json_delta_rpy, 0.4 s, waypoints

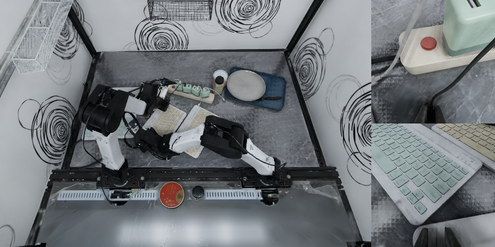R 199 248 19, 54 62 -57, 75 -66 -1, 21. L 403 130 14, 62 -37 -69, -52 -86 0, 9. Camera -168 28 854, 45 0 -89, -1 -100 -1

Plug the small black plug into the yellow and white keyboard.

{"right": {"position": {"x": -2.0, "y": -7.8, "z": -14.5}, "rotation": {"roll": -2.5, "pitch": 0.9, "yaw": -0.4}, "grip": 0.24}, "left": {"position": {"x": -1.6, "y": -2.5, "z": 1.2}, "rotation": {"roll": -0.4, "pitch": 0.0, "yaw": -0.2}, "grip": 0.00}}
